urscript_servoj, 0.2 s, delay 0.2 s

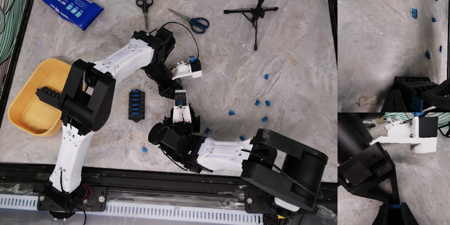R joints 65 107 44 13 57 41, 282 -22 52, 91 -2 -41, 1 -100 6, 17. L joints -31 138 104 -63 45 43, 311 -22 18, -42 -56 -71, -81 -13 58, 0. Camera -2 -5 845, 31 3 -95, 1 -100 -3
servoj([1.1430, 1.8733, 0.7724, 0.2346, 0.9891, 0.7079]) # right
rq_move(206) # right
servoj([-0.5378, 2.4046, 1.8217, -1.0953, 0.7808, 0.7493]) # left
rq_move(255) # left

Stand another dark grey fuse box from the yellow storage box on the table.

servoj([1.1456, 1.8708, 0.7717, 0.2769, 1.0051, 0.7061]) # right
rq_move(163) # right
servoj([-0.5370, 2.4250, 1.8059, -1.0863, 0.7056, 0.7505]) # left
rq_move(254) # left
